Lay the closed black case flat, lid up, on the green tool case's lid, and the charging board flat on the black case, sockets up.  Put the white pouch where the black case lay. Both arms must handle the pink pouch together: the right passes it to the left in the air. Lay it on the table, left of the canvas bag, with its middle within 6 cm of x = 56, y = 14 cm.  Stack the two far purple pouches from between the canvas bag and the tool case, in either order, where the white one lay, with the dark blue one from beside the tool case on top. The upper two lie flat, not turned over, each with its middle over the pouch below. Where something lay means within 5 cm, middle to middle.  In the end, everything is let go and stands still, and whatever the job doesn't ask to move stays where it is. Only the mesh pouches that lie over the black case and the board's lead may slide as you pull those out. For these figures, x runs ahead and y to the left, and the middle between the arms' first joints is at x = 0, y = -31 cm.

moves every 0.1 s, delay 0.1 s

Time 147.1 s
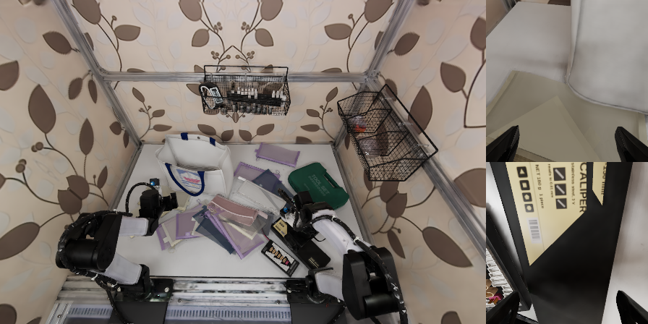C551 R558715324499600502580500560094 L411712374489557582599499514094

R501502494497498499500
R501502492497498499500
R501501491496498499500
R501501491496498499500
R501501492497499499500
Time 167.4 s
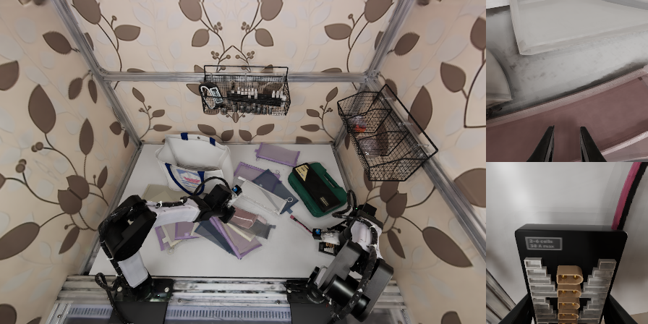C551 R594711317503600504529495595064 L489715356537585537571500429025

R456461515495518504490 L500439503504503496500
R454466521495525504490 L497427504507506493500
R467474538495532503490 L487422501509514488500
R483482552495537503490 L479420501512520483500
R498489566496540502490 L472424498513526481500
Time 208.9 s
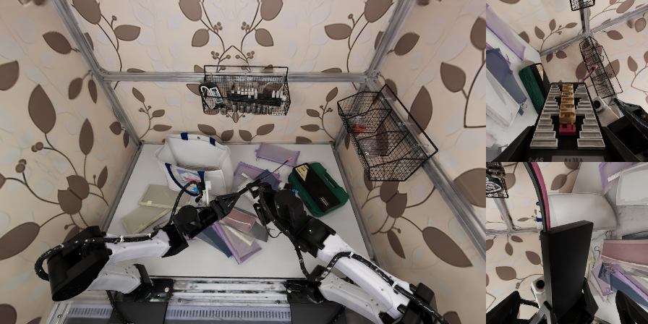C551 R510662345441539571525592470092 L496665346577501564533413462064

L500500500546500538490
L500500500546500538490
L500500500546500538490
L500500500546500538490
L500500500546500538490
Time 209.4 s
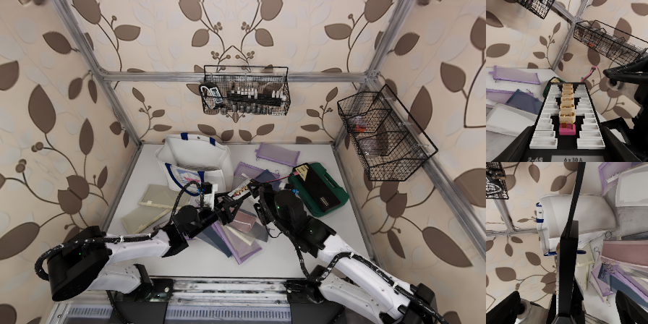C551 R510662345442539571525592470092 L496665345577501563560466428064

L500500500546500538490
L500500500546500538490
L500500500546500538490
L500500500546500538490
L500500500546500538490
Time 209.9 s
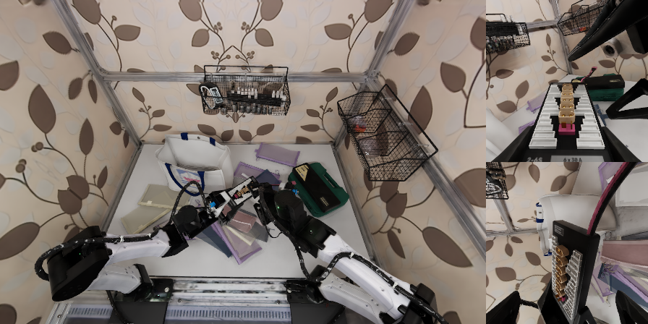C551 R510662345442539571525592470092 L496666345577501563559536428064

L500500500546500538490
L500500500543500536490
L500500500540500533490
L500500500531500526490
L500500500524500520490
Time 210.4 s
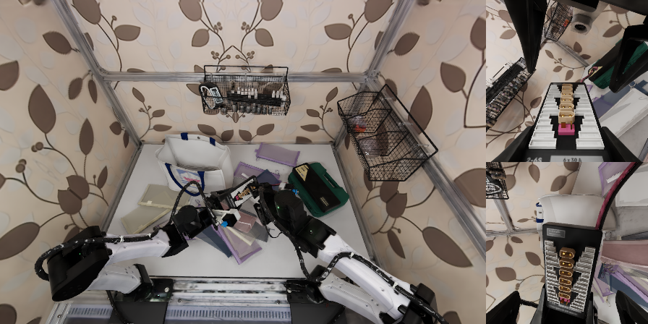C551 R510662345442539571525592470092 L496666346577501563532585459064

L500500500515500512490
L500500500508500507490
L500500500504500503490
hold
hold
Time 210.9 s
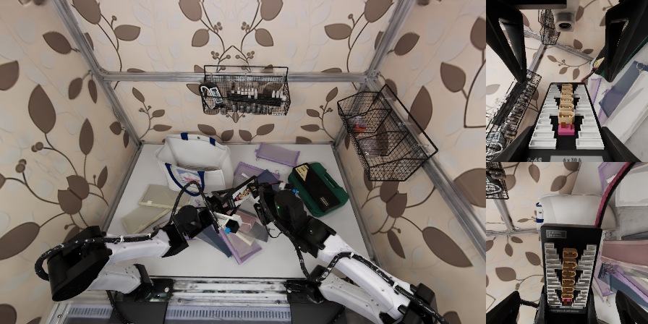C551 R510662345442539571525592470092 L496666346577501563522593471064

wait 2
R498501502
R497502504499499501500
R494503507
R492505510
R491504512
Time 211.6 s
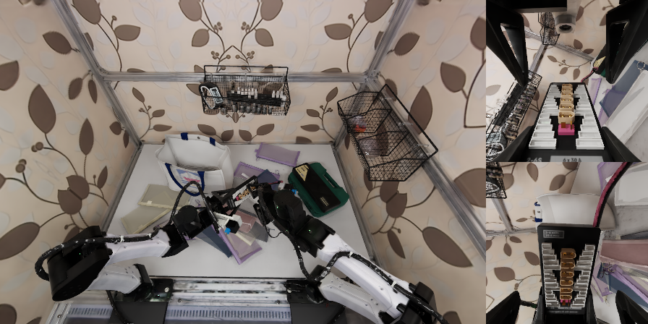C551 R509664345441541570526591468092 L496666346577501563522593471064

R491502513500499503500
R491500514501500504500
R491500515501500504500
R491500514501500504500
R492501515500500504500
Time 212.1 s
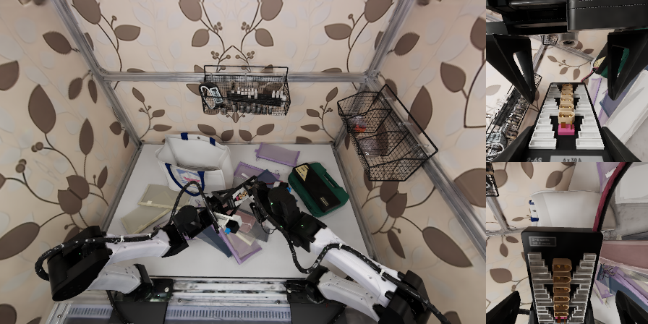C551 R505667348441541569526591468092 L496666346577501563522593471064

R493500514501500503500
R494499513501500503500
R495496509501500503500
R497494508502500503500
R498493507502500503500
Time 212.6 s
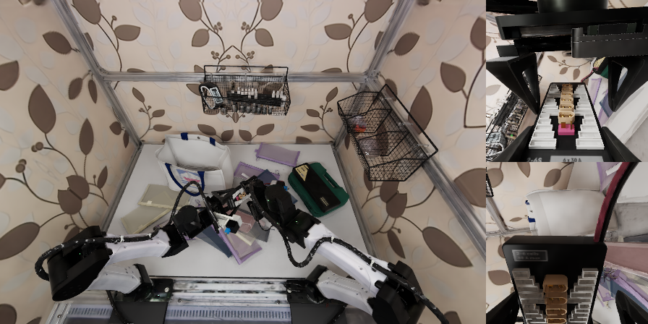C551 R504669351440541568525591467092 L496666346577501563522593471064

R499493506501500503500
R499495506
R499495506
R499495505
R498494503
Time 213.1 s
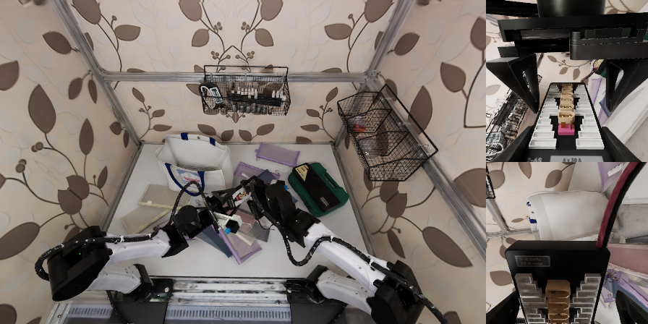C551 R504669352440541569524591467092 L496666346577501563523593471064

R499493502
R499494502
R499495502
R499496501
R500498500
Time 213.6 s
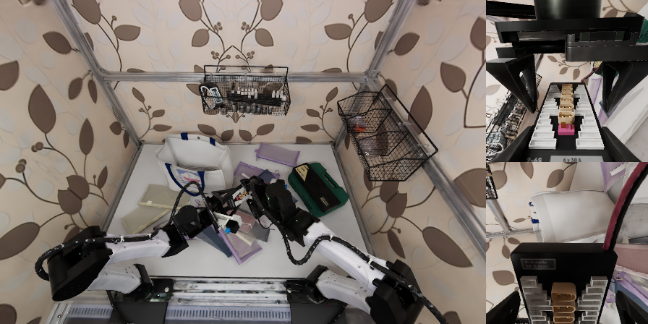C551 R503667352439539569523592468092 L496666346577501563523593471064

hold
hold
hold
R501499499500500500460
R501499498500500500460
R501499498500500500470
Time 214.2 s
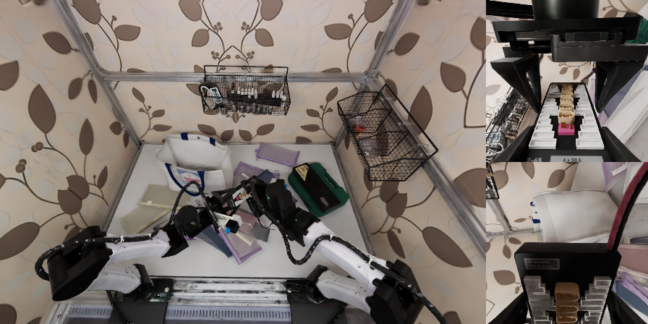C551 R503667353439539569522592468064 L496666346577501563522593471064

R501499498500500500481
R501500498500500500481
R501499498500500500481
R501499498
R501500499
R501499499
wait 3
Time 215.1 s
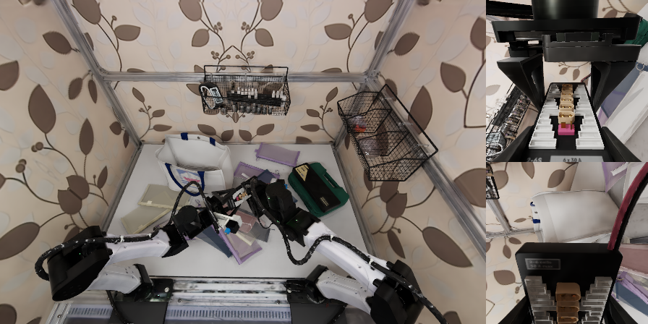C551 R504667352439539569523592468064 L497666345578501563523593470064

hold
hold
L499501500500500501531
L500500500500500501531
L500501500500500501523
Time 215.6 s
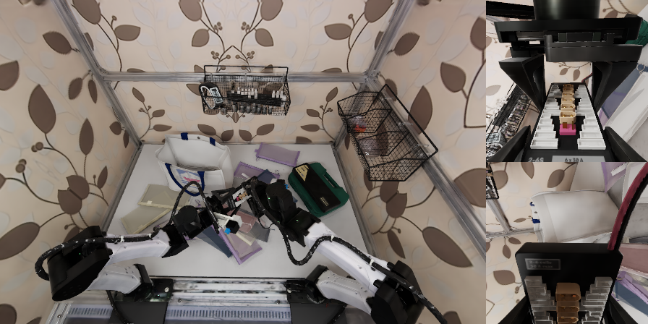C551 R504667352439540569523591467064 L497665345578500563524593471093

R499498501 L500504500
R499498501 L500504500
R499498501 L500504500
R499498501 L500504500
R499498501 L500504500
R499498501 L500504500
R499498501 L500503500
R504498505 L500502500
R509499508
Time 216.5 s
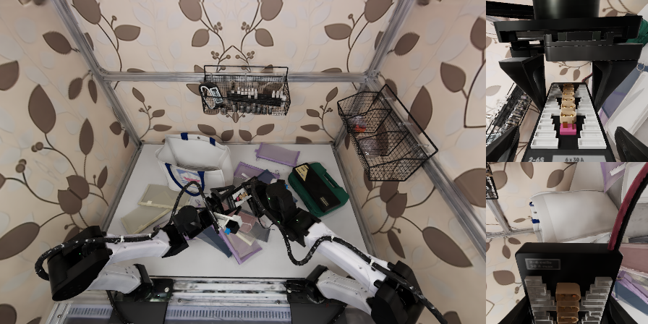C551 R504667352439539569522592467064 L497666345578501563522593471093

R514500512
R516501514
R516501513
R514501512501497498490
R514501513501496498490
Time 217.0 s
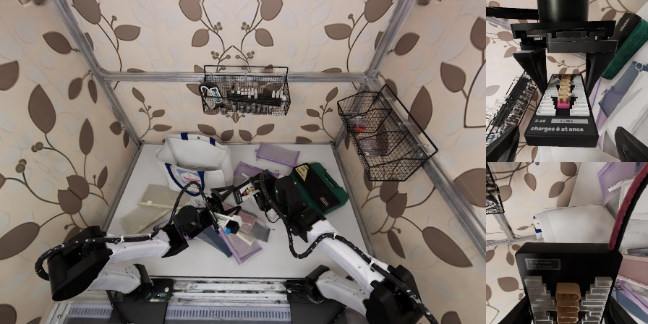C551 R512667358442539571520592466064 L497666345578502563522593470093

R514501515501496497490
R517503522501495489490
R519503527501494482490
R521505529501493474490 L495501501498499503500
R524511527499492469490 L490503501496499507500
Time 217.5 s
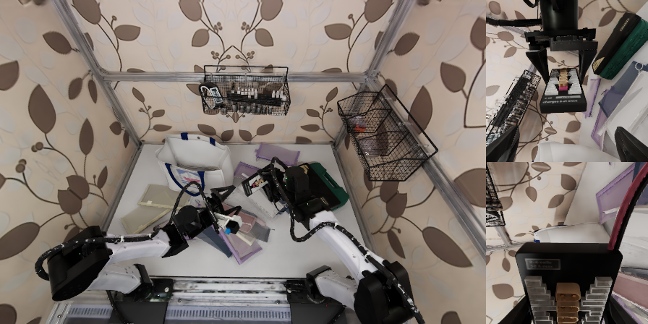C551 R521665369446543572531590469064 L497666345578503563521593470093

R526519523497491465490 L482505502492499514500
R530524521494490464490 L476508504489498519500
R533528518492489463490 L473513504486499523500
R537529516491488463490 L472522502483499525500
R539530512489486463490 L470531499479500527500
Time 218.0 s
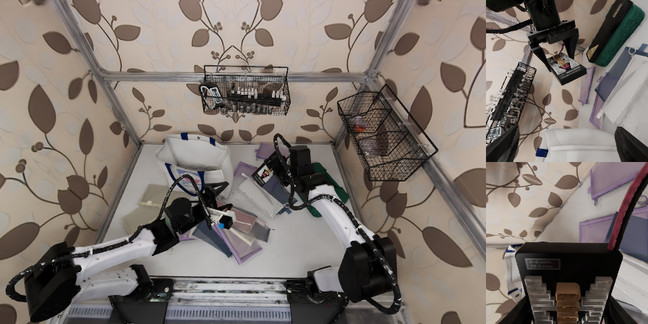C551 R531667381459561568564572473064 L488663347573520565508593463093

R541531509488485464490 L467534496476501526500
R542532505486483466490 L465531493474501524500
R543533502484482467490 L463527490473501521500
R544533498482480469490 L463524486471502518500
R544533495480478470490 L462522484470502515500
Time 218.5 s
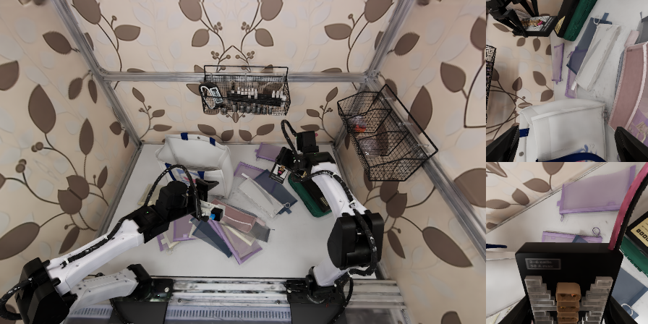C551 R547673390476579557590540481064 L475669349562553557487579440093

R545534489478476472490 L462522481469502512500
R544535486476475474490 L464523479467502510500
R544535480475474477490 L465521476466502507500
R543535477474473479490 L467517475466501503500
R541534473473473483490 L469512473466501499500
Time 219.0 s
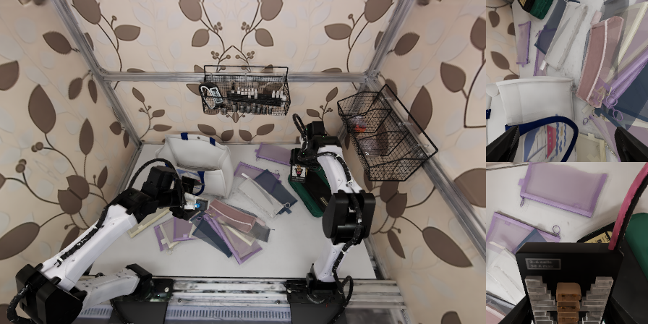C551 R565680393491592539600510501064 L459672347553575538483554417093

R539532471472473485490 L471510471466500496500
R534530469472474488490 L473506471467500493500
R531528467472474491490 L475503470468499490500
R527529465473476493490 L477500471469498487500
R525530465474478495490 L480497471470497485500
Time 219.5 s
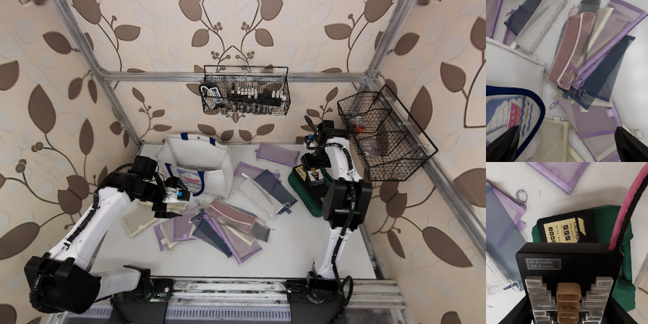C551 R580688391498598519596496527064 L445674343555582516493524403093

R516533467478483497490 L486496473474498486500
R509533472481488499490 L491494475478498487500
R502533475485492500490 L499494479484500489500
R499536476486495501490 L503494483489501492500
R498535477486497501490 L506495487492501494500
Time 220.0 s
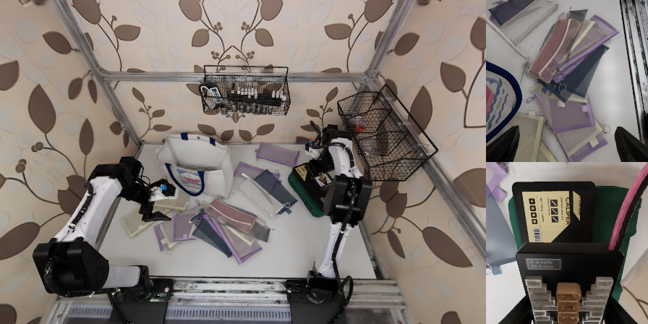C551 R585696387501600509591496540064 L439674339563578503499505400093

R498529480488498501490 L505495490493501495500
R498525482489499501490 L505496492494500495500
R498527481489499501490 L505496493494500495500
R498524479488499501490 L504497494495500496500
R498520479488499501490 L502498496496500497500
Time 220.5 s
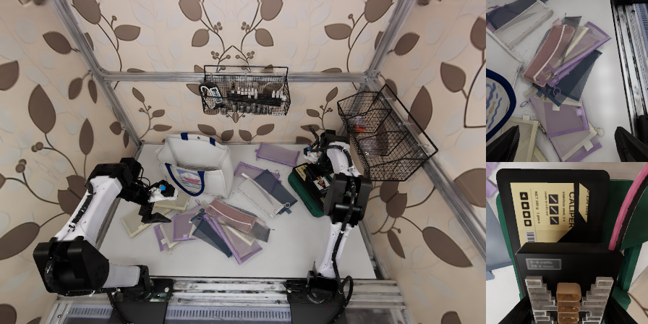C551 R585700388501600509591495541064 L440673337565576499498501400093

R498516479488499501490 L500499498
R497516479488499502490
R497516478487499502490
R497516477487499502490
R497515479488499502490
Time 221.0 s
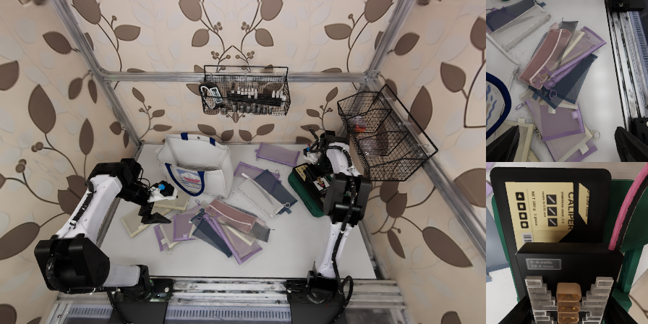C551 R585702388501600508591496541064 L440672336567574498498499400093

R497510481490499501490
R497508485492500501490
R498505489495500501490
R499503494
R499503495
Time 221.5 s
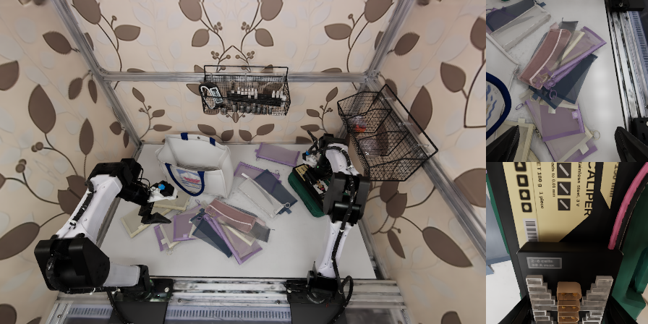C551 R584704384500600502591499542064 L440672336567574498498499400093

R499503495
R499503495
R499503495
R499503495
R499503495
R499503496
R499503496
R499503496
R499501496498500500530
R499500496498500500530
R499499496498500500523
hold
R501496506
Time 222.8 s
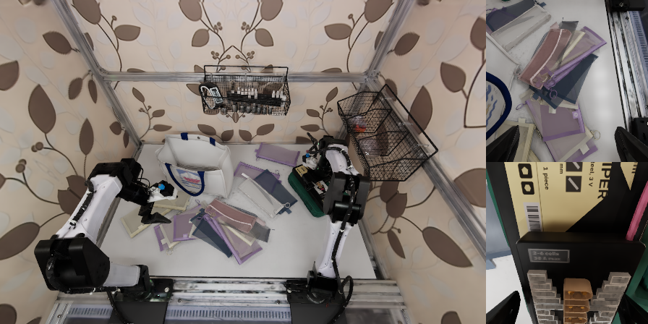C551 R584705381500600497591502542092 L440672336567574498498499400093

R501495507
R501492507
R501488507
R501484507
R500481507503500500500
R500477507504500500500
R500475508504500500500
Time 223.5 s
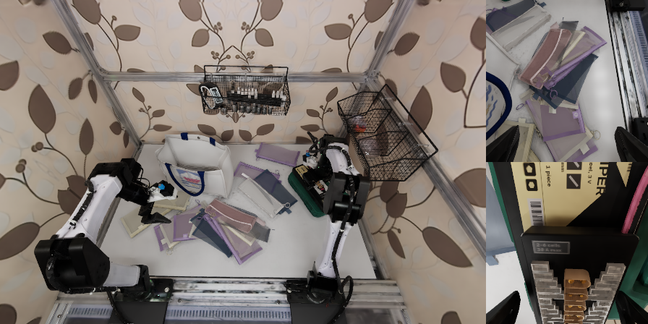C551 R584702381500600496591502542092 L440672336567574498498499400093

R500469508504500500500
R500464508504500500500
R500467507504500500500
R500471504
R499481502
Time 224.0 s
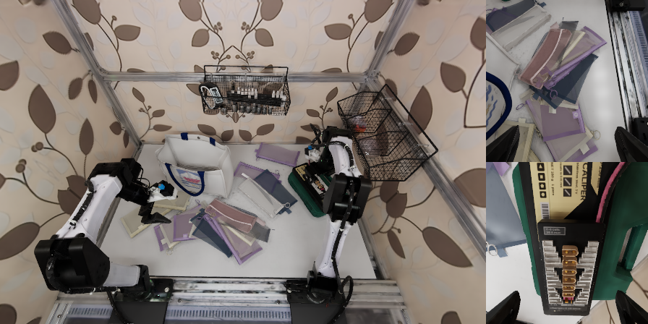C551 R585691382500600498591501542092 L440672336567574498498499400093

R499489503
R500493504
R500494507503500500500
R500494508504500500500
R500493509505500500500
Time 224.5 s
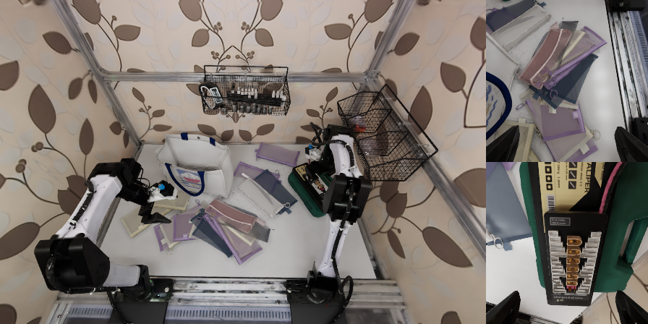C551 R584690381500600495591502542092 L440672336567574498498499400093

R500493508504500500500
R500494507504500500500
R500496506503500500500
R499500502
hold
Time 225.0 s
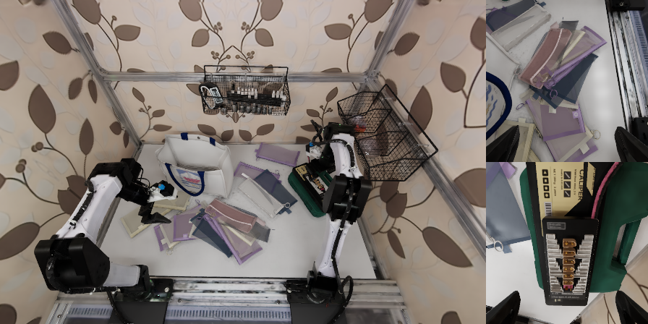C551 R585689383500600499591500542092 L440672336567575498498499400093

hold
hold
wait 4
R492501499500499500500
R483500498500498500500
R462500497500495500500
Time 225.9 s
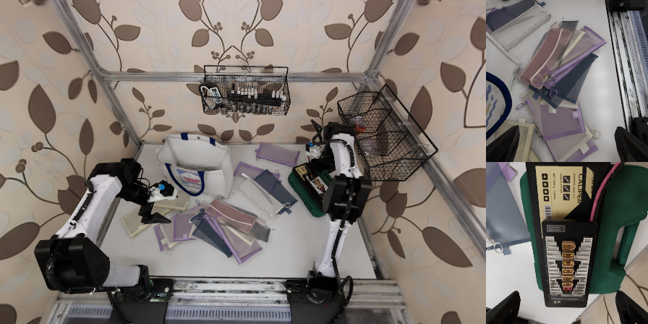C551 R584689383500600499590500543092 L440672336567575498498499400093

R443496496500492500500
R431493495502491500500
R428488494503491500500
R432492490504492500500
R435497489504493500500
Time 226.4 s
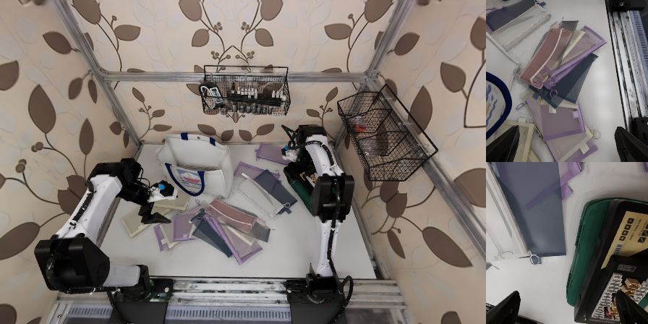C551 R556692382500600496582502557092 L440672336567575498498499400093

R439504486503494500500
R440508487504494500500
R442512487504494501500
R443513488505494501500
R457518493505496501500
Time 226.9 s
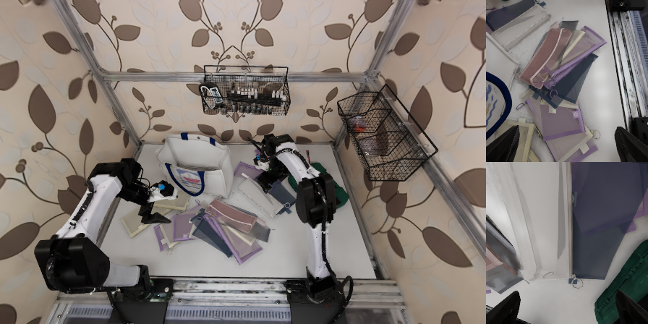C551 R531700375501600495573502568092 L440672336567575498498499400093

R470525497505498501500
R487527501503501501500
R495525504503502501500
R498514506503503501500
R499509504502502500500
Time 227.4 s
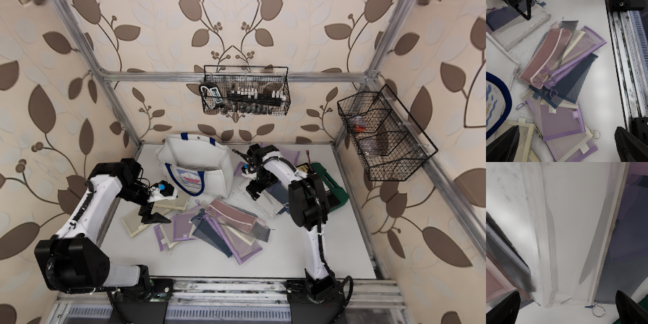C551 R523708373500600498571501570092 L440672336567575498498499400093

R500504503
R501504500
R502504499
R502504499
R502504499
